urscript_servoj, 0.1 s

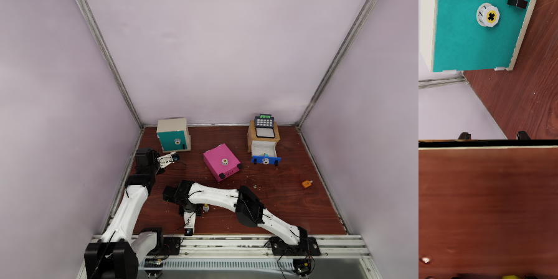R joints 75 146 132 -79 1 -105, 136 152 14, -2 -5 -100, 3 100 -6, 43. L joints 2 61 45 -16 -1 74, 348 318 195, 83 4 -55, -52 -28 -81, 35. Camera -112 59 873, 64 1 -77, 0 -100 -2
servoj([1.3151, 2.5424, 2.3056, -1.3873, 0.0170, -1.8380]) # right
rq_move(140) # right
servoj([0.0312, 1.0686, 0.7832, -0.2860, -0.0222, 1.3000]) # left
rq_move(163) # left

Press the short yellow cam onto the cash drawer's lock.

servoj([1.3352, 2.4616, 2.2332, -1.3581, 0.0164, -1.8197]) # right
rq_move(161) # left
